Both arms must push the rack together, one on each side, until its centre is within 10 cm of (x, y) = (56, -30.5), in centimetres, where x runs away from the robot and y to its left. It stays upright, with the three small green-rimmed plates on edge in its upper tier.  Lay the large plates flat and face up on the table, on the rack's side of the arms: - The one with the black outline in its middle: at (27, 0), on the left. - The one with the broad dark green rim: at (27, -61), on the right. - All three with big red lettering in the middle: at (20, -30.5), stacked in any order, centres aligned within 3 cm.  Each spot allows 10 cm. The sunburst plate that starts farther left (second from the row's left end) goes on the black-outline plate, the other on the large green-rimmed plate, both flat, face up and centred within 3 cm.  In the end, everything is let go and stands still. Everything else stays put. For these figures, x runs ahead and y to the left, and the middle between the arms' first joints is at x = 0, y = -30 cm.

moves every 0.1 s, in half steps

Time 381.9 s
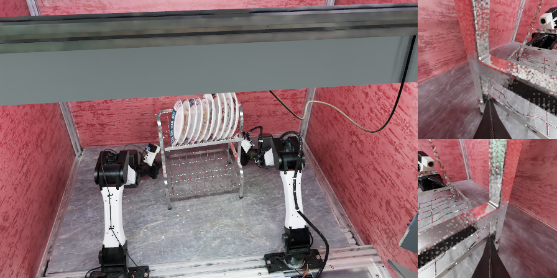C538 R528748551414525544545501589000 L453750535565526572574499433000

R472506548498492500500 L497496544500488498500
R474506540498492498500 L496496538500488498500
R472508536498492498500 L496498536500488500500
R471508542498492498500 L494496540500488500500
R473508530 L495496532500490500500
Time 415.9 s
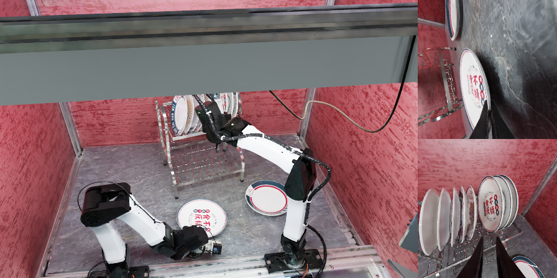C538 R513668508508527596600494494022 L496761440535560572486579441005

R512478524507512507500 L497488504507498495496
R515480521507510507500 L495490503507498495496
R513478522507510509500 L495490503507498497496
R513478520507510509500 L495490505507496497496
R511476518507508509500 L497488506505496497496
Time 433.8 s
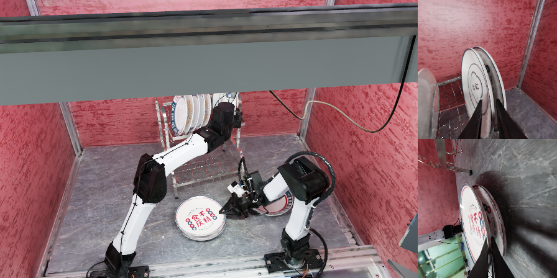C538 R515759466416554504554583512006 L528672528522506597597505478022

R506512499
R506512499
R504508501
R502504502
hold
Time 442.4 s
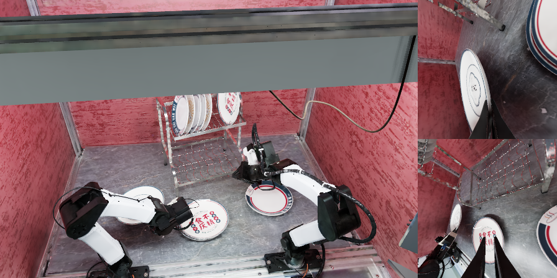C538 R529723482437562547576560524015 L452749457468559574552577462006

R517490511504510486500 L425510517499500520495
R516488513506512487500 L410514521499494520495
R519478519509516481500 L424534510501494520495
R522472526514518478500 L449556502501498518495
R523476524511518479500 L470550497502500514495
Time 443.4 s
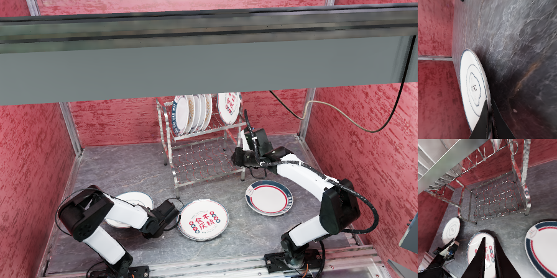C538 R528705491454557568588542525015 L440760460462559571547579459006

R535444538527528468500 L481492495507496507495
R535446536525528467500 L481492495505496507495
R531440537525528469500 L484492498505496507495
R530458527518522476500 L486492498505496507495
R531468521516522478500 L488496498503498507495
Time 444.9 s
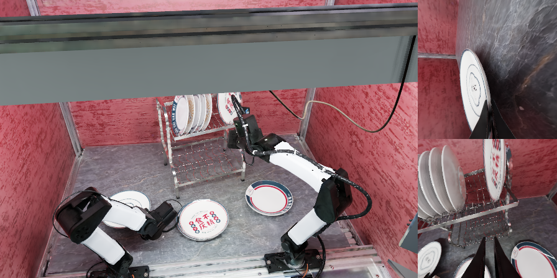C538 R529687500478544587597519515015 L437759459459556572545581463006

R522492503503510490500
R520494503502510490500
R520496503502510490500
R518496503502508490500
R516498502501506492500
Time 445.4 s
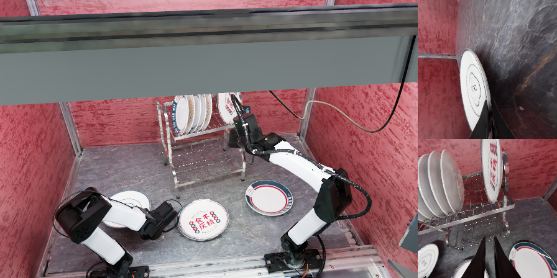C538 R530686501481543588598517513015 L437759459459556572545581463006

R512502500501504494500
R508502499
R504500501
hold
hold
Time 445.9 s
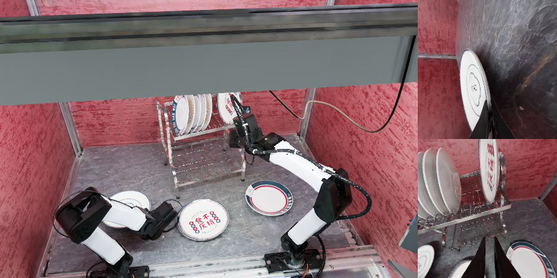C538 R531686501483543589598514512015 L437759459459556572545581463006

hold
R499470508509506497500
R497442518519512493500
R497428522524516490500
R494420525526518488500
R494416527528518486500
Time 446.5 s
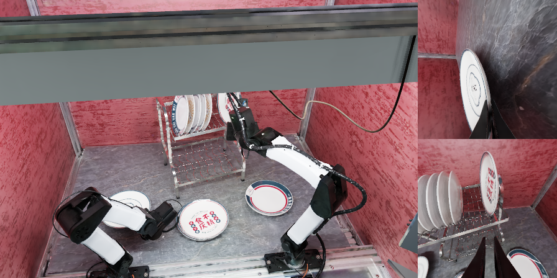C538 R530675504491534594599508507015 L437759459459556572545581463006

R496430524524516490500
R497440530520516491500
R501448535518516491500
R497458534515514492500
R501478535509512493500
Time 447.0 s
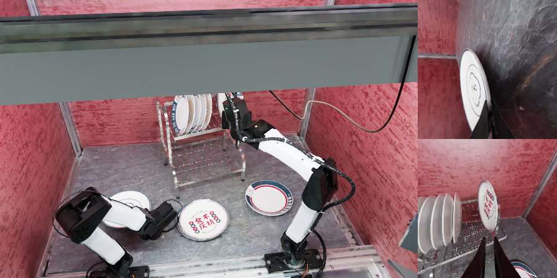C538 R529665509501524597600500499015 L437759459459556572545581463006

R505492533505512497500
R507496533502510500500
R509500532502508500500
R510500528502508500500
R506500525502506502500
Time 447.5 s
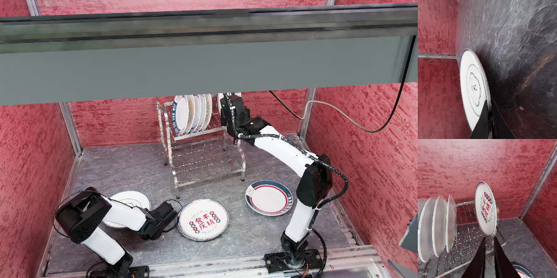C538 R529666514506524597600498495015 L437759459459556572545581463006

R504500525502506502500
R504500525502506502500
R505500523
R503498517
R504496513
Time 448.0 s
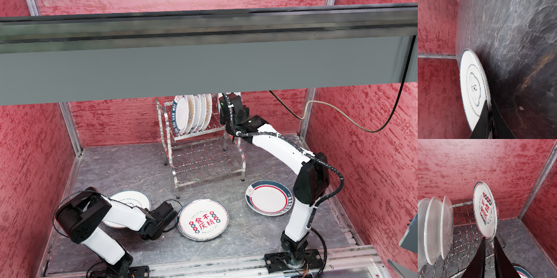C538 R529666517508524597600497492015 L437759459459556572545581463006

R502494510
R502494510
R502496510
R502498510
R501500508
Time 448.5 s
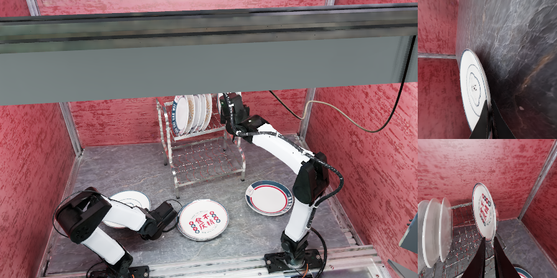C538 R530666518509524597600498491015 L437759459459556572545581463006

R499498504
hold
hold
hold
hold
R506500503500500500507 L500502500
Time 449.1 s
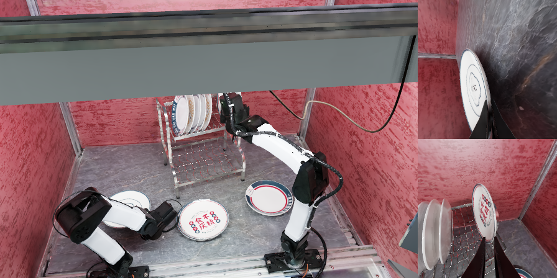C538 R530666518509523597600498491017 L437759459459556572545581462006

R509500505500500498507 L500504500
R511500508 L500506500
R509502507 L500508500
R507504509501498496500 L500510500
R503506509 L500510500
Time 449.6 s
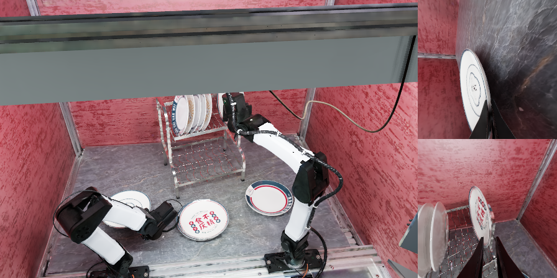C538 R533665520511522597599498489021 L437759460459556572545581463006

R500508510 L498512498
R498514514497496493500 L498514498
R498516514497496493500 L496514497
R495518517495496493500 L496514497
R493516517497496493500 L496514497
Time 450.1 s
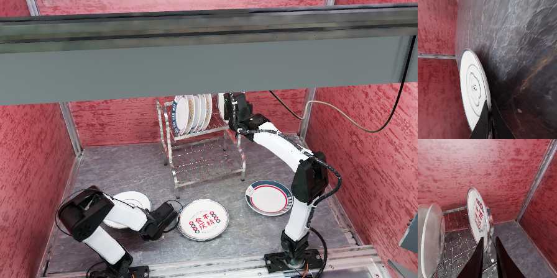C538 R534665522512522597599496489021 L438760460459556572545581463006

R494514515497496493500 L496514497
R494508515 L496514497
R496506516498498498500 L497514495
R496504516 L497514495
R494504515 L497514495
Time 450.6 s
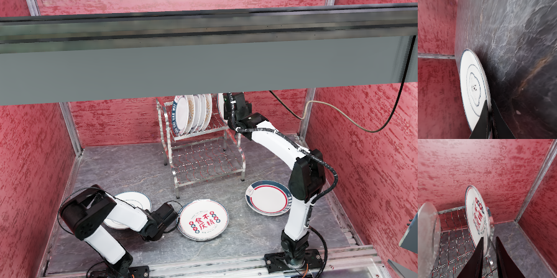C538 R534667526513522597599494488021 L438761460459556572545581463006

R492504515498500500500 L496514497
R492504513 L496514497
R494506515 L494514497
R498510514 L497514495
R498508514498500498500 L497514495
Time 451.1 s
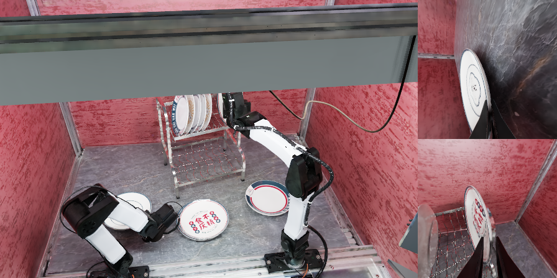C538 R534667529514523596599494487021 L438762460459556572545581463006

R496506516 L497514495
R498504516498500500500 L494514497
R500504516 L494514497
R498504510 L494512497
R495506503 L497510495
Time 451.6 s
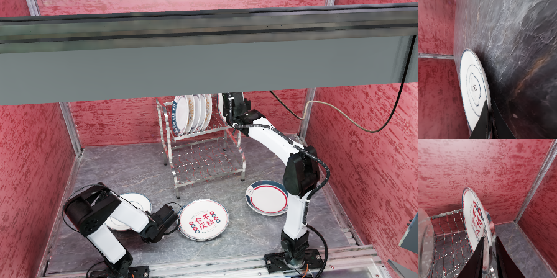C538 R534667531516522596599494485021 L438763460459556572545581463006

R494506501 L497508495
R494506499 L497508495
R494508499 L495508495
R494508499 L494508497
R494508499 L496504497
R496506499
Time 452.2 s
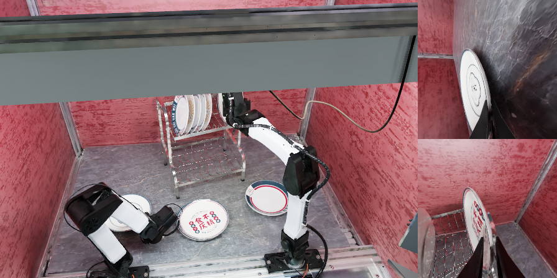C538 R534667532515522596599494486021 L437764459459556572545581462006

R496506499
R498506500
R498506500
R498504500
hold
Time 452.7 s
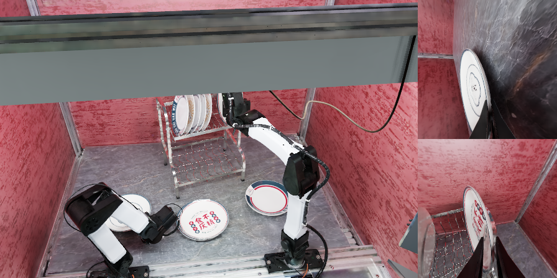C538 R534668532515523596599494486021 L437764459459556572545581462006

hold
hold
hold
hold
R506496499502502500478 L496498497498498502518
R510492500502500500478 L491498493498496502518
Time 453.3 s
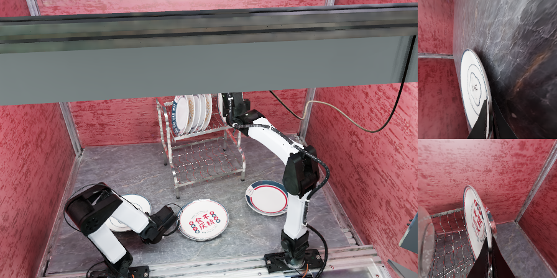C538 R534668532515524596599493486006 L437764459459556572544581462015

R513478496508502501493 L492492485500496500514
R511462496514504504495 L495486479
R512434490521506505495 L499480467502500498500
R515408484527506508495 L498476457504500499500
R516384476532502513495 L499458451502500500500
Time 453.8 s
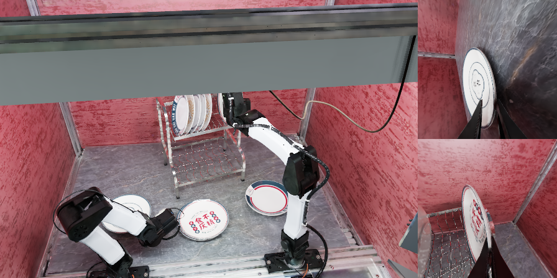C538 R534668532516523596598490486006 L438760455461554574546581464022

R517358468539498520495 L498440449499498504500
R526354451537490522495 L508426459498498500500
R537356433535484522495 L513424466496498499500
R536372439531486521495 L496452473493496503500
R530396448526490518495 L487472480493496507500
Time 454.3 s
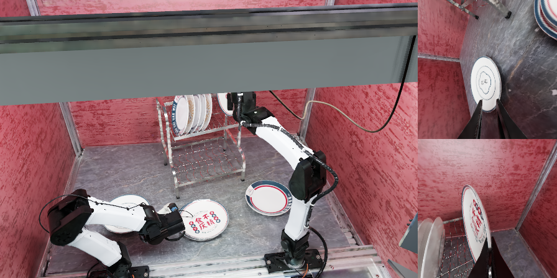C538 R537653525509514599600496492006 L444747450466554577550580466022

R537428447518484513495 L495482491493500503500
R544450438511476510495 L517478505496504497500
R548454426509472509495 L532474513498506490500
R556440413512468514495 L532474515498506490500
R552436409516462517495 L528476514498506490500
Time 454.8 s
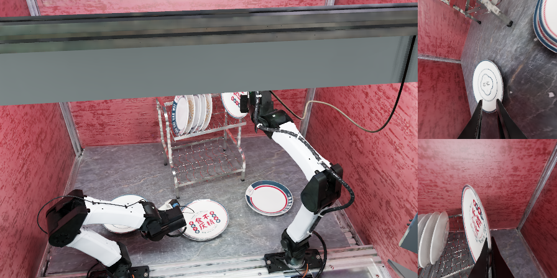C538 R546651516496515599600498504006 L447743452469553579552579467022

R547448416514462514495 L524478512498504490500
R543458420513458510495 L524478512496504489500
R538466423511452508495 L524478512496502487500
R531472430511452508495 L524480512494502487500
R533476432511454506495 L524480512494504487500
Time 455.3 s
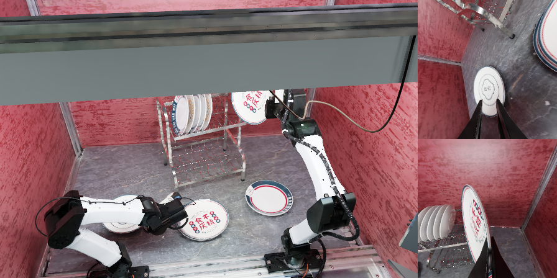C538 R561649504479516596598504521006 L450738455472553580557576469022

R530478434513454506495 L524480512494504489500
R534480434514456504495 L524478512496504487500
R532494438510462503495 L526476512496504487500
R523506441507464505495 L528476512496504485500
R512510449506468503495 L526478512496504487500
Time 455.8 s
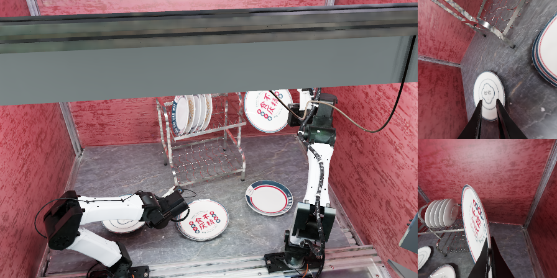C538 R576653497467517593594510531005 L454734458476554581562573470022

R497530453497474506495 L528478514496504485500
R482544457491478507495 L528476514496504485500
R478542460491482507495 L526480512496504487500
R473548465487488506495 L528480512496506487500
R470554471483492507495 L528482512496506487500
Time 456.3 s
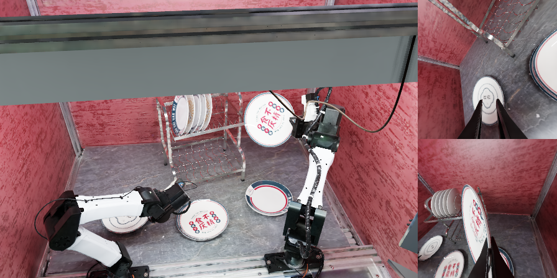C538 R577665492460525588591520536005 L457729460479553582567569472022

R466562472480494509495 L528480514494506487500
R462568472478494511495 L534476517496506485500
R458568471478492511495 L535472520497506483500
R460562474480492511495 L538472518497506483500
R455560475480492511495 L541464523499508480500
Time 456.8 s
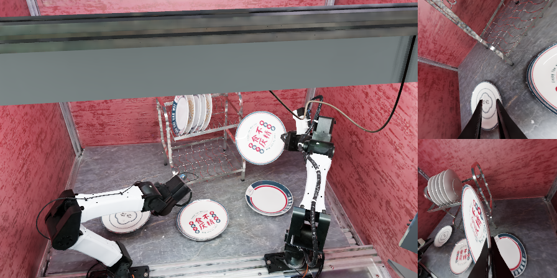C538 R570681488454539580588533535005 L461724464483553583572564473022

R453560475480492513495 L546456527499508478500
R455554477482492511495 L544456527499508478500
R455550479484492514495 L551446534502508474500
R452550483486492514495 L555440537503508470500
R452544484488492514495 L555438537505508470500
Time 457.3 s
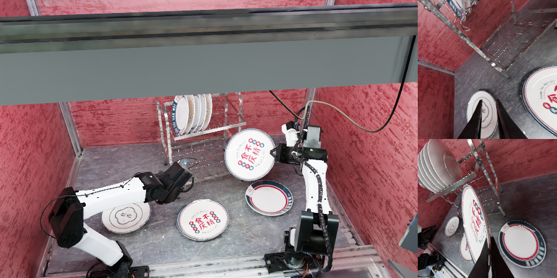C538 R561697484446550568583545533005 L467714470490552585580555476022

R451540486490492515495 L557432539505510468500
R451532490492492515495 L557432539505510468500
R449534490491490517495 L558426543507510467500
R462516494496494514495 L548446532504510472500
R460516494496494514495 L548444532504510472500
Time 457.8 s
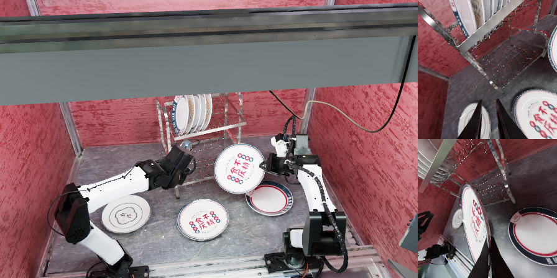C538 R553709480439556557578556529005 L474702477498548588588542478022

R452518495494492515495 L547438534505508470500
R441534491489488519495 L554422541507508467500
R456522495494492515495 L546440531507508471500
R456520495493492517495 L544440531507508471500
R448516494493490519495 L545438533507508471500
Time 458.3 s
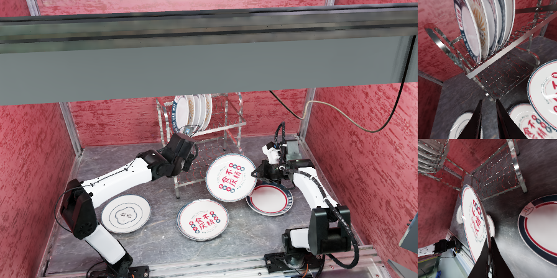C538 R545718478433558546573564526005 L480691484504543590593531480022

R435528490488486523495 L552420542509508467500
R449516492493490519495 L544436531508510473500
R445514491493490521495 L540436530508510473500
R437510490492488525495 L540432532508508475500
R425520486488484526495 L544420541510508471500
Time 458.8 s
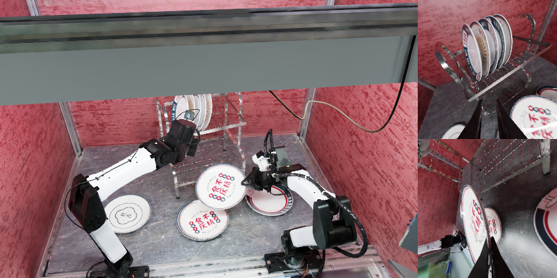C538 R535728474427559534567571520005 L485678491509537593597519483022

R424530480482482526495 L544424545510506473500
R424530478482482524495 L537436546510506477500
R424526478484482526495 L537444548509506479500
R428530479484482524495 L532468557504504486500
R434530480486484522495 L525486561501502492500
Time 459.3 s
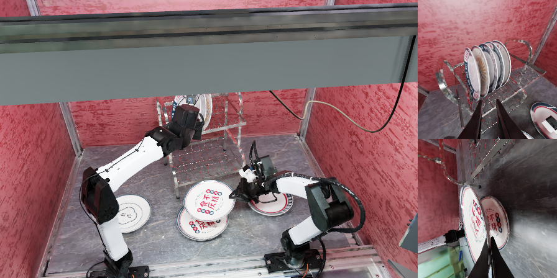C538 R524742470422561517563577511005 L489669500510531595599511487022

R440524483488484523495 L521500560501500496500
R451506486495488521495 L520504543
R463500492501490520495 L518496525501506494500
R473498494505490519495 L516484513503508492500
R479502493503490517495 L515478506503508492500
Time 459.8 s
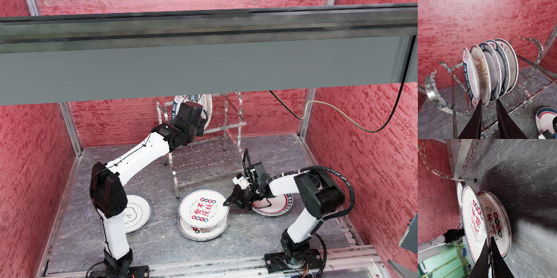C538 R519750468420560510560579506005 L490671507506532594599512490022

R481502491504490515495 L515480506503508492500
R481496491504490515495 L515484506503508492500
R481492491506490515495 L515490506501508494500
R481492489504490515495 L515492506501508496500
R484494487504490513495 L512494504501506496500
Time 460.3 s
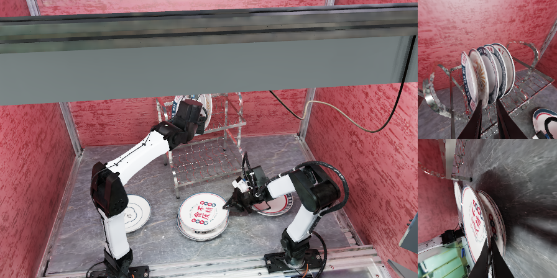C538 R519754468420560510560580506005 L491670507509531595599509487022

R484496487504490513495 L506498501
R484490487504492513495
R483486489504492513495
R483480491504492513495
R485478492504492513495
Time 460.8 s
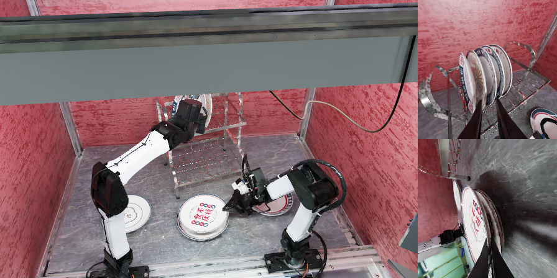C538 R519756468420560509560580506005 L492669508511531594599508486022

R485480492504492513495
R485480492504492513495
R487482492502492510495
R491486493503494509495
R495490495501496504495
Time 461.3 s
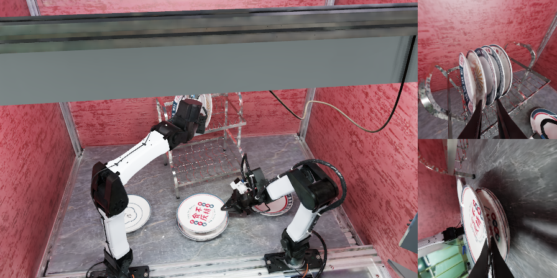C538 R517754467417556508556582508005 L492669508511531594599508486022

R498494498
R500496500
hold
hold
hold
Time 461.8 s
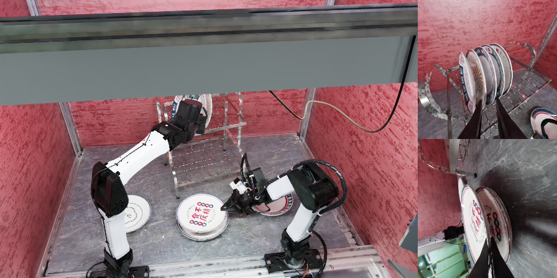C538 R517754466417555507555583509005 L492670508511531594599508486022

hold
hold
hold
hold
hold
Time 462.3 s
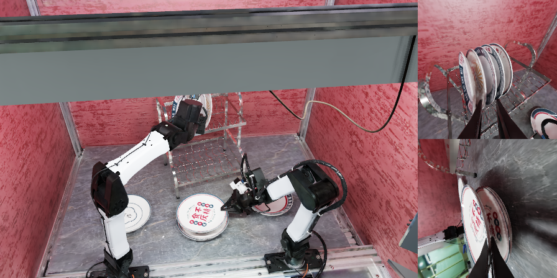C538 R517754466417555507556583509005 L492670508511531594599508486022

hold
hold
hold
R499502504 L497500504500498500494
R499504504 L497502510500498502494
R499506504 L496504512
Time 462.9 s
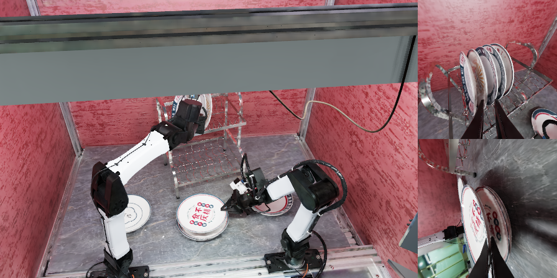C538 R517754466417555507556583509005 L491670508510531594599509487017

R501508504 L498506516500496502500
R501512504 L501508518
R502514502 L505510521
R502518500 L506512525498498502500
R502522500 L508512528
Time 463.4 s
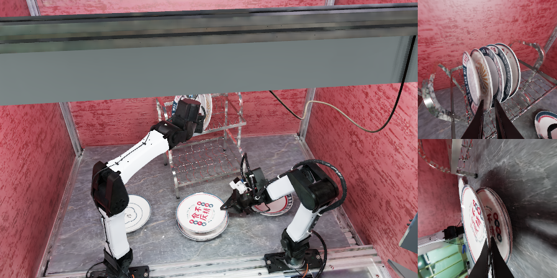C538 R516754467417555507555583510005 L489671510507531595599509489017

R504524499 L510510526498498502500
R505526497 L509508524
R505526495 L509506522500498502500
R505524497 L507506523
R505524497 L509506524
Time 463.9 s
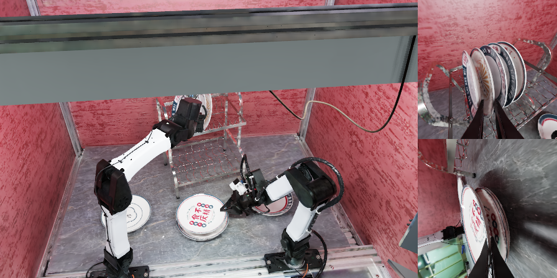C538 R516755467417555507555583510005 L489672513506532595599510491017

R505524497 L508506526500498500500
R505524495 L508506526
R505526495 L510506528
R505524495 L510506528500498500500
R505524497 L510506526
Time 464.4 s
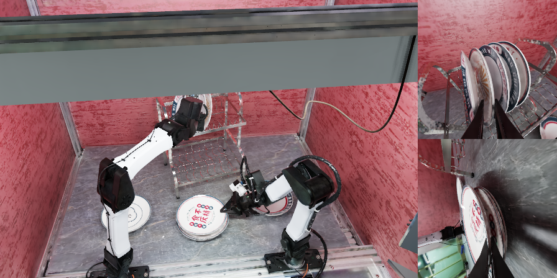C538 R516757467417555507555583510005 L490673516505532595599510492017

R505520497 L509504522
R505518497 L505502517
R505516495 L506500513
R505518495 L506500513
R505518495 L506502513
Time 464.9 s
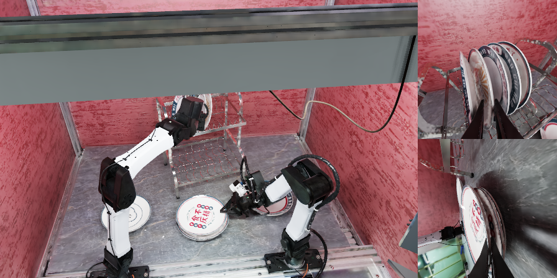C538 R516758467417555507555583511005 L490673517504532595599509492017

R505516495 L506502513
R502508498 L505504509
R505508497 L503504505
R505508497
R505508497
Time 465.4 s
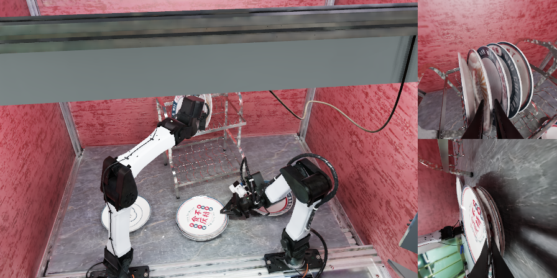C538 R516759467416554507555583511005 L491674518504532595599510492017

R505508497
R505508497
R505508497
R505506497
R505506497
R505506497
R505506497
R504506499
R504506499
R502506498
R502504498
hold
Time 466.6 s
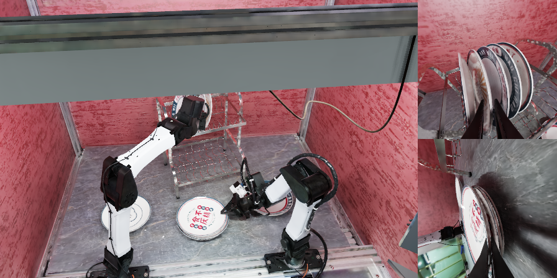C538 R517759466417555507555583510005 L491673518504532595599509493017

hold
R501504496498500500514 L502494502502500502483
R503504494498498500510 L502490502504498503483
R512502490498498500508 L506476503511502506500
R523506485 L508460501517504507500
